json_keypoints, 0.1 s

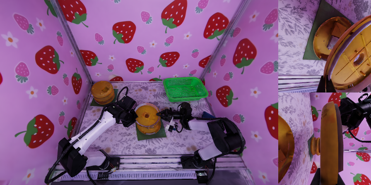R 264 -61 168, 6 100 -7, 1 7 100, 17. L 218 103 178, 19 -38 -90, 46 -78 43, 2. Camera -118 77 874, 64 -1 -77, -1 -100 0
{"right": {"points": [257.1, -180.1, 177.2, 264.1, -62.0, 149.8, 264.5, -59.3, 187.0]}, "left": {"points": [194.5, 149.5, 285.9, 223.0, 94.7, 182.4, 212.8, 112.1, 172.8]}}

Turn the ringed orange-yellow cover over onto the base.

{"right": {"points": [257.4, -180.0, 177.3, 264.3, -61.3, 158.5, 264.5, -59.8, 178.4]}, "left": {"points": [194.4, 149.6, 286.1, 225.8, 89.9, 185.3, 209.8, 117.0, 170.3]}}
